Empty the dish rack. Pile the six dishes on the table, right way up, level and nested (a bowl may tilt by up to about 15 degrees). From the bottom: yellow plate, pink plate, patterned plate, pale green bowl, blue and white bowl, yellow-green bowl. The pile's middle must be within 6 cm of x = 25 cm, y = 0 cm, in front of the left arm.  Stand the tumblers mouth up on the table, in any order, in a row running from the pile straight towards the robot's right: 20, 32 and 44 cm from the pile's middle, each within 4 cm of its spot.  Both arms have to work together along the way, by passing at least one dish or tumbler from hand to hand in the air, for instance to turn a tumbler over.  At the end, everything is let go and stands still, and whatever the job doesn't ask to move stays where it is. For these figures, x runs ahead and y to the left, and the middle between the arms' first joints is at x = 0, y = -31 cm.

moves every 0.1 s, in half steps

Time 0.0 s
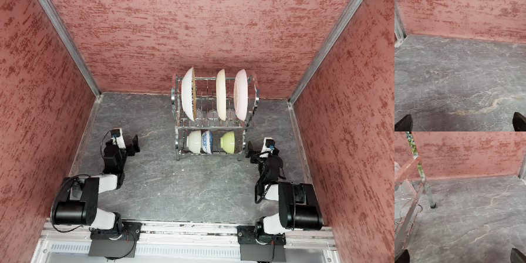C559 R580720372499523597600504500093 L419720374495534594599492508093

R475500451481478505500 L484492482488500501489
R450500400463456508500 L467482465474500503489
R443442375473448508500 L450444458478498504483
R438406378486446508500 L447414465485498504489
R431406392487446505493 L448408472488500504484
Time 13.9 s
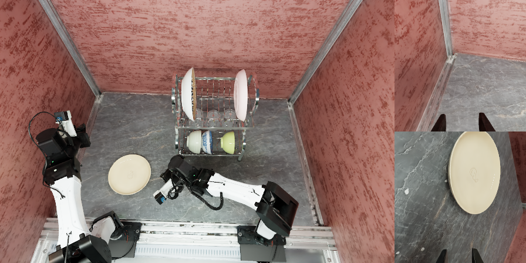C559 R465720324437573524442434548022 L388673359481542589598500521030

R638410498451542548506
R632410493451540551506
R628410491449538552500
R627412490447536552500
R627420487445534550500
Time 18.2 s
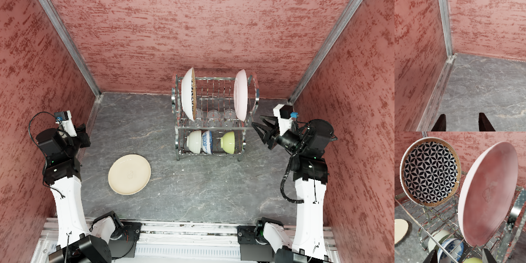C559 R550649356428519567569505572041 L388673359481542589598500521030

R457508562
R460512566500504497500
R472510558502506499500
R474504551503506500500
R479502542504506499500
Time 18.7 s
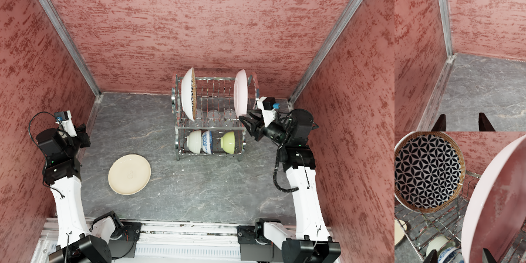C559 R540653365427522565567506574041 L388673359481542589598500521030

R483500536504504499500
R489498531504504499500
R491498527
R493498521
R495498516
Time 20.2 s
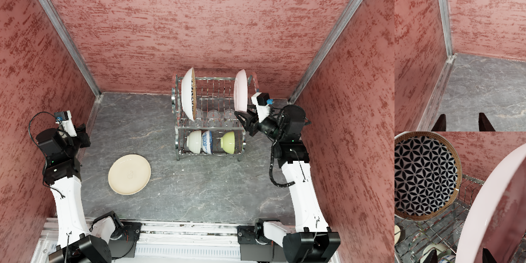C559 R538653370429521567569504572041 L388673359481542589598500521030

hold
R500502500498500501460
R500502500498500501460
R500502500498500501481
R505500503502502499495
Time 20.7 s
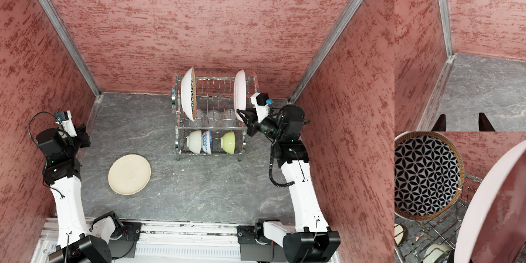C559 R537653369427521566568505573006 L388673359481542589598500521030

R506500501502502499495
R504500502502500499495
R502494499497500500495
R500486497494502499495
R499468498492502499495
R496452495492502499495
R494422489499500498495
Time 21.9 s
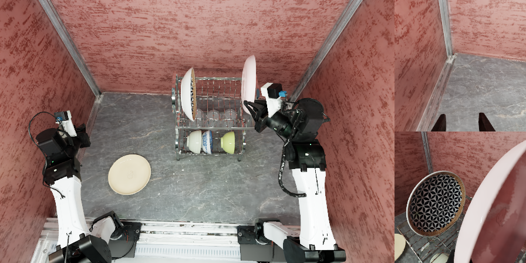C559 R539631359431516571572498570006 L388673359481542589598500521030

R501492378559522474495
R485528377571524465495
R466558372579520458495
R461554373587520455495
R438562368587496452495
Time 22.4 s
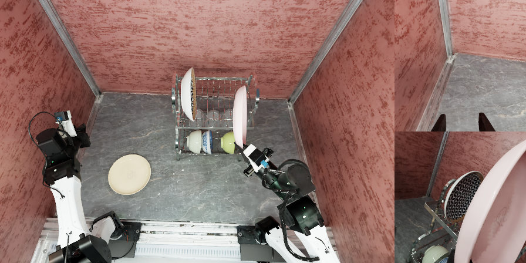C559 R529640330432502574567460563006 L388673359481542589598500521030

R419578368582478449495
R430596407568476437495
R440604443561478429495
R460588491553486428495
R460588504545482424495
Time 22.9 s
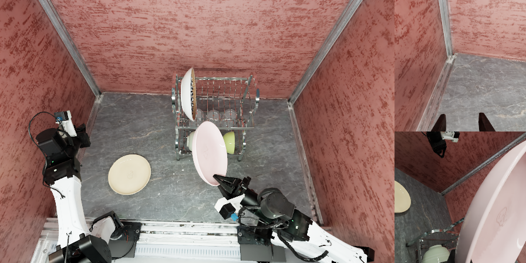C559 R511661309417509555524416549006 L388673359481542589598500521030

R430602511532474421495
R407612511523468419495
R386606513515464425495
R375596516510464434495
R368586519507464444495
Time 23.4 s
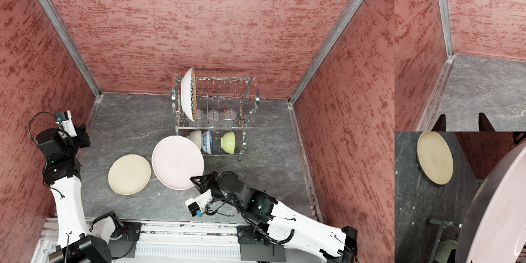C559 R492691315426552544467416544006 L388673359481542589598500521030

R366580521503466449495
R368574522500470454495
R368570522498470456496
R361566527496472460496
R357566531496474462495
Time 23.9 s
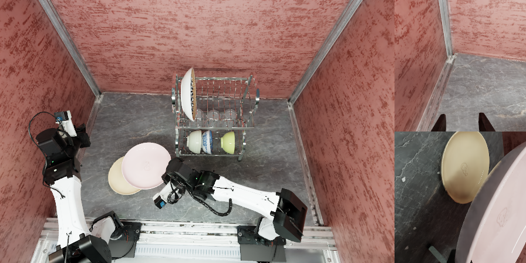C559 R464710323442575532436434538005 L388673359481542589598500521030

R382558521496478472495
R412554511498482481496
R450554498497486487495
R463554498497490492496
R473562498497492492496
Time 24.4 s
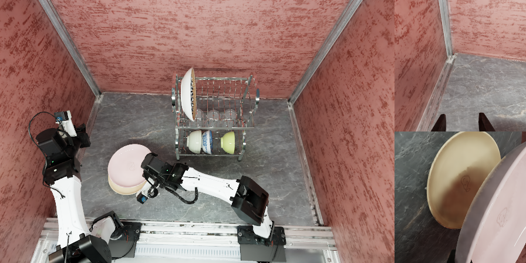C559 R449722328449581529427441535005 L388673359481542589598500521030

R476568496495492494496
R481544495498494497495
R484518492498494501496
R487496493498494504496
R488490491499494506496
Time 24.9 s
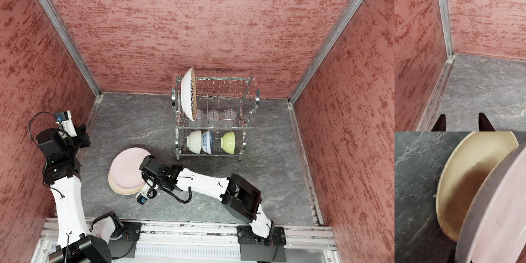C559 R448730329451583527425444535005 L388673359481542589598500521030

R490494490500494503496
R491494489500494503495
R493496491498494501496
R493496491
R495496494
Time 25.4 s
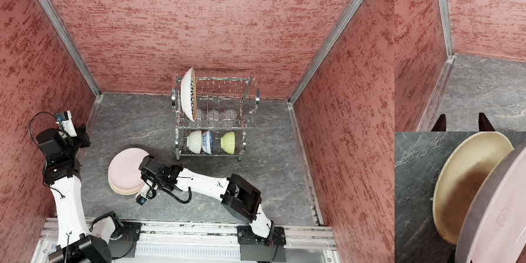C559 R446729328449582526425443533005 L388673359481542589598500521030

R499500496
R503504498
R504504499
R504504499
R504504499
R504504499
R504504499
R504504499
R503504500
R503504500
R492520499495496497496
R479534499492494496496
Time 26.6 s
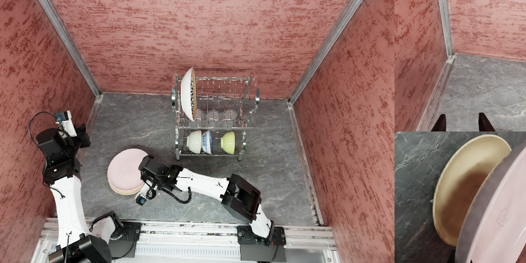C559 R445730327449583525424444533005 L388673359481542589598500521030

R470544503492492496496
R472546507493494498496
R484542505496496498496
R491534502
R492520503
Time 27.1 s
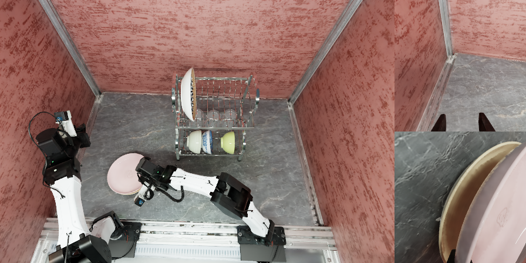C559 R443739327452585520421448533005 L388673359481542589598500521030

R492516506
R499522506498500501496
R506530501498500497496
R501524502498500497517
R495518504499500498517
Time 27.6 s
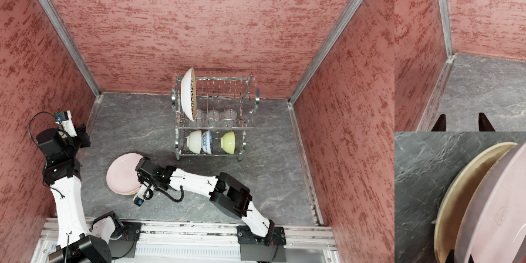C559 R442739327450584520422446532014 L388673359481542589598500521030

R513506500499500498514
R531494494
R550488486498500497500
R564474478496500495500
R552424479493504508500
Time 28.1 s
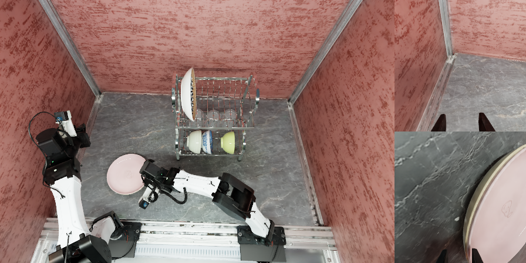C559 R448740324453586519420449533021 L388673359481542589598500521030

R544392478490508516500
R559372492479522529500
R580368501468536540500
R602380514456548547505
R601384522449556555505
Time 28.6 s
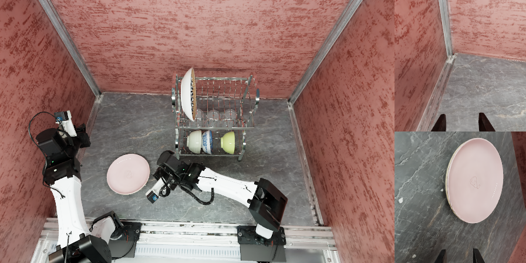C559 R459718324441578518435440547024 L388673359481542589598500521030

R594388523446558560505
R590390521445558563500
R589390519445558566505
R590388521445558566500
R590388521443560567505
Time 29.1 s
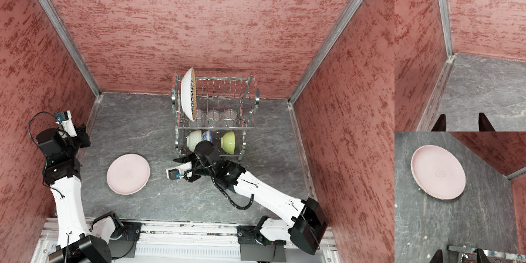C559 R480693331422556528489444582032 L388673359481542589598500521030

R590390524443560567500
R591396523443558567500
R594402526443558567500
R594404526446558567506
R594404526446558567506
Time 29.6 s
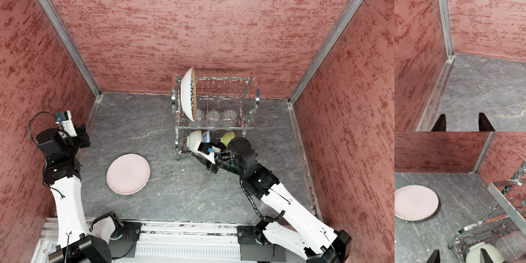C559 R499669337418533546540475588038 L388673359481542589598500521030

R584394539455552563505
R574382556466548557500
R537396570478536540500
R504424573487522525500
R482470565487512513500
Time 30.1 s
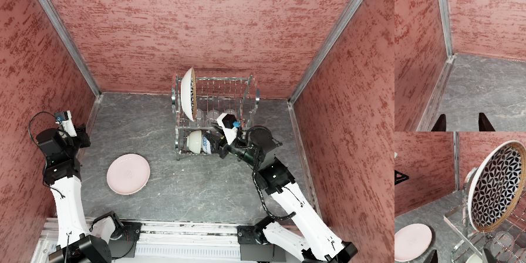C559 R507649348422519560561501579041 L388673359481542589598500521030

R481496553491510507500
R483496536495508507500
R483488531499506506500
R489478521503506508500
R495476516505506506500
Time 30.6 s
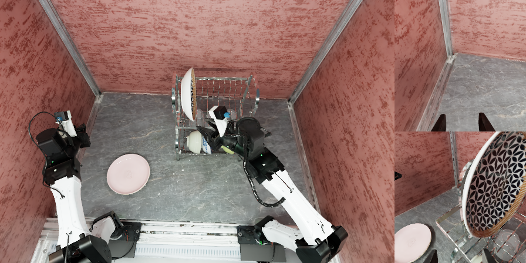C559 R503653354423524559562506578041 L388673359481542589598500521030

R502474509506506508500
R502474509506506508500
R502474509506506508500
R502474509506506508500
R503478508505504506500
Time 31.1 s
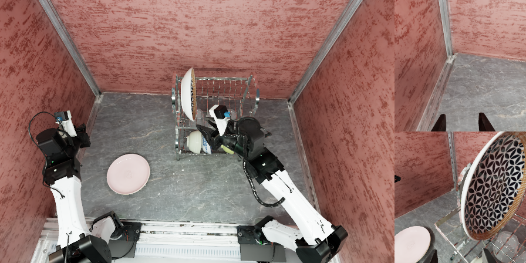C559 R503652354424522561563506577041 L388673359481542589598500521030

R502484506504502505500
R501492504
hold
R502502503
R501504502
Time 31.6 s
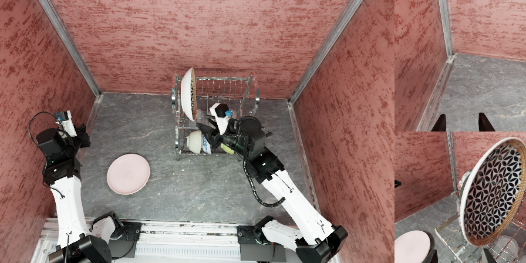C559 R503650355424519562564506577041 L388673359481542589598500521030

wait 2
R482504522502504499500
R462504542502506499500
R449510555502506499500
R448514551
R458508540
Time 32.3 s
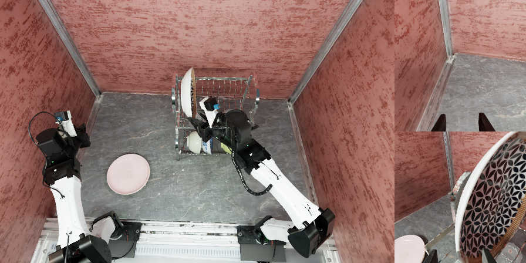C559 R495653363425522563565505576041 L388673359481542589598500521030

R465500533
R471492525
R476494518
R480496513501500502500
R483498511
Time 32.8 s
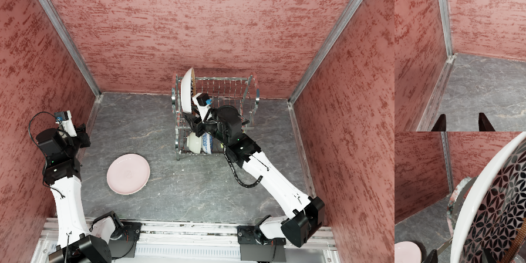C559 R491654369426521564566505575041 L388673359481542589598500521030

R488496504
R493500501
R496500498
R496500498
R496500498
R496500498
R496500498
hold
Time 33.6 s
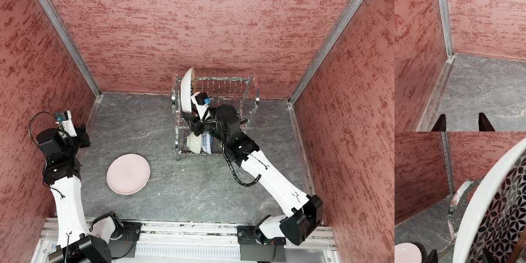C559 R489653369426520564566505575041 L388673359481542589598500521030

hold
hold
hold
R500502500500500500460
R500500500500500500460
R500502500500500500482
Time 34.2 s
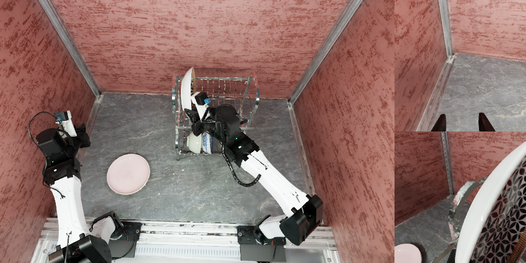C559 R489653369426520564566505575005 L388673359481542589598500521030

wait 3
R497494500499500506496
R494486499499500511496
R494488499497500512496
R493488498496498511496
R493478498494498505496
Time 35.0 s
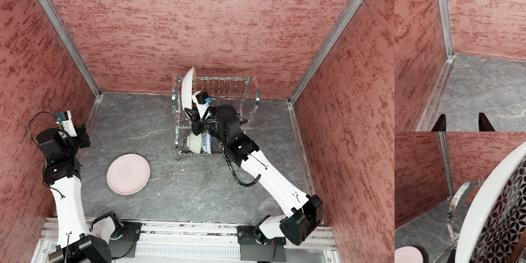C559 R490653370426519565567508574005 L388673359481542589598500521030

R492468496493498501496
R493426495499500498496
R494386489509502498496
R499376450519500498495
R509372414530500499496
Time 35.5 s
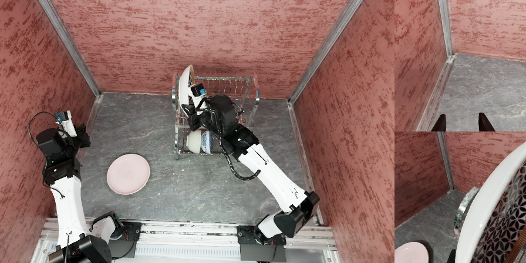C559 R487649369429529564569510572005 L388673359481542589598500521030

R519382388540500496496
R530378375548500493496
R511396352553492487496
R496424346555488480496
R481456345553486471496
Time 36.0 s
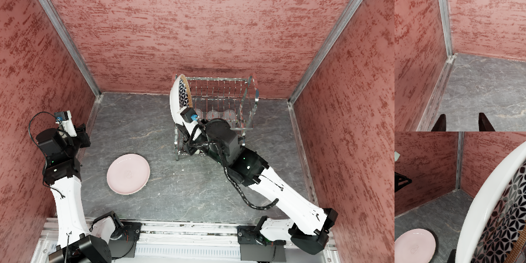C559 R483641341427528562562489578005 L388673359481542589598500521030

R470482348550484466496
R458498352549474465496
R452502357549466469496
R449518385545456470496
R441534414540448474496
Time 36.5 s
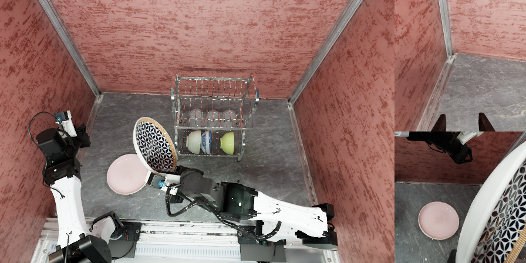C559 R469653308420540545530462587005 L388673359481542589598500521030

R440566476534448469496
R441596518530448464496
R446608545534444459496
R453604557538442458496
R458586550546436459496
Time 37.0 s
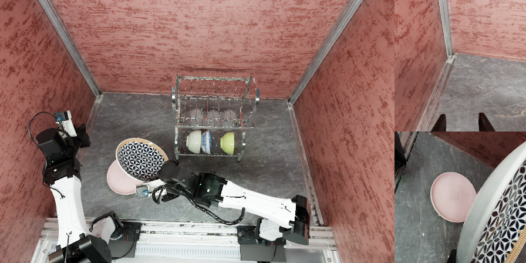C559 R460683310429565526487451586005 L388673359481542589598500521030

R460570544553432461496
R462550542557428463496
R460534546561428468496
R454526551557432473496
R449532555554438475496
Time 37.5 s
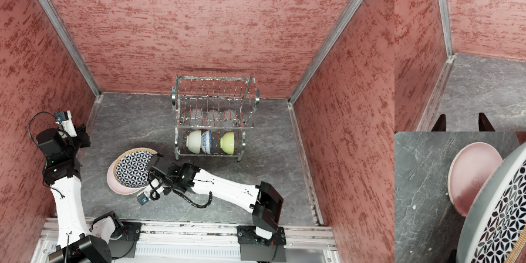C559 R458711318449584519439449561005 L388673359481542589598500521030

R450528549543452484496
R456522544535466493496
R461510538527478502496
R456496537521486511496
R451496538518492516496
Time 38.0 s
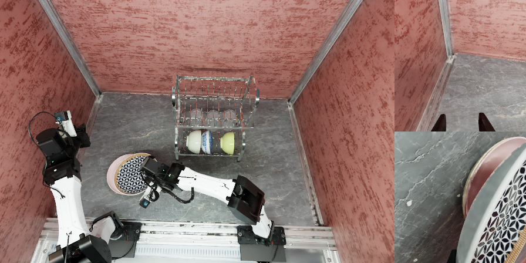C559 R454729322460590519419456539005 L388673359481542589598500521030

R453502537515494516496
R462486532514496517496
R468470527512496516496
R473454524511498517496
R474450523512498519496
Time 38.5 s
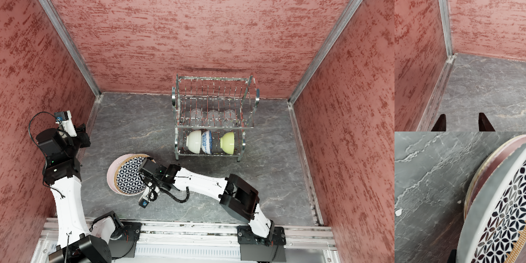C559 R452734324461590520418456537005 L388673359481542589598500521030

R474450523511498517496
R476450521511498517496
R479454519510498515496
R483458514508498514496
R486462508506500511496
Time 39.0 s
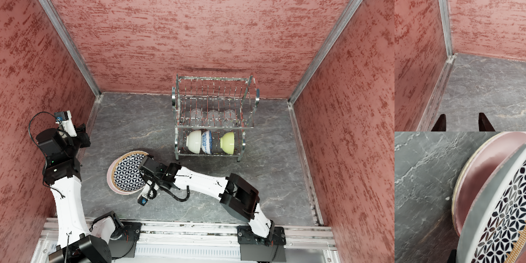C559 R449732327456587522420451535005 L388673359481542589598500521030

R492468503503500508496
R496474501
R499480498
R500484497
R500486497
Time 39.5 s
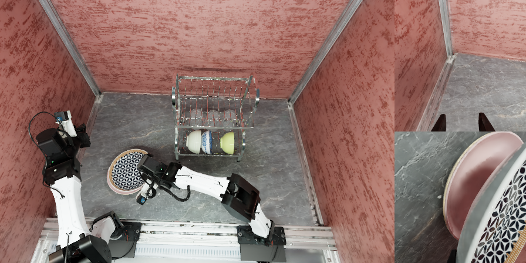C559 R448729327454586523421449535005 L388673359481542589598500521030

R502492499
hold
R502504499
R502506499
R502506499
R502506499
R502506499
R502504499
R502504499
R502504499
R502504499
R484516500500494500496
R467528500498488501496
R460540501498488501496
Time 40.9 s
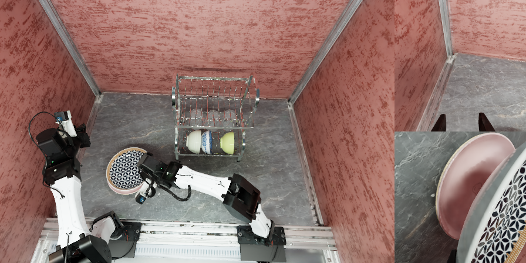C559 R446726328452584524422446532005 L388673359481542589598500521030

R457560500497488500496
R475580497495490497496
R488586494495492494496
R492570493493494495496
R494560492496496498496
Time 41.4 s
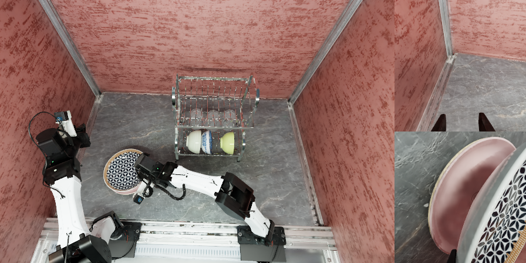C559 R443731328451584522421446530005 L388673359481542589598500521030

R498562491495496497496
R504568489492496493496
R500564490494496492518
R494558492493496495518
R515550486494496492513
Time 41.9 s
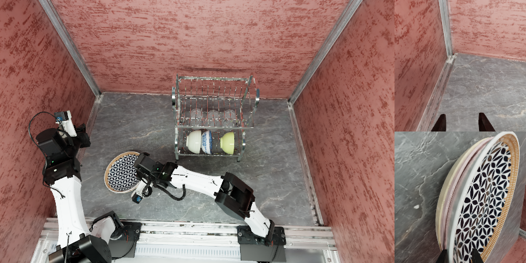C559 R440729329447582524423442528022 L388673359481542589598500521030

R540550476490498487500
R566548464488498481500
R591550454483498472500
R587516455479504483500
R576488458474510493500
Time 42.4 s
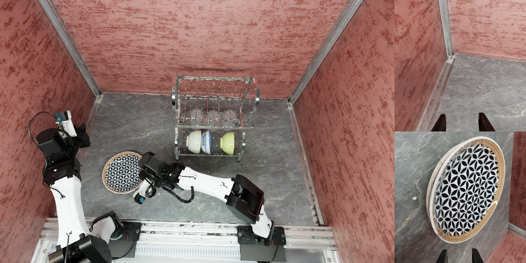C559 R444719327442577525428436527022 L388673359481542589598500521030

R600498472457528506500
R623518488443542514500
R640556500430554517500
R630570507423560522500
R615574504421562529500
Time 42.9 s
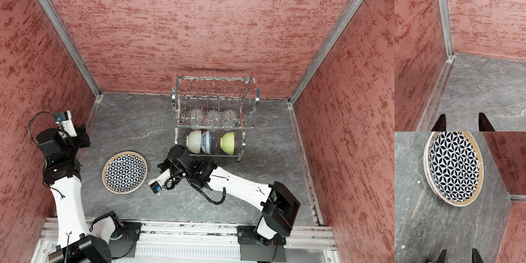C559 R464708331431568527457432560022 L388673359481542589598500521030

R610570501421562532500
R608564502420562534500
R606560503420562537500
R606562503418562538504
R605566502418560538500
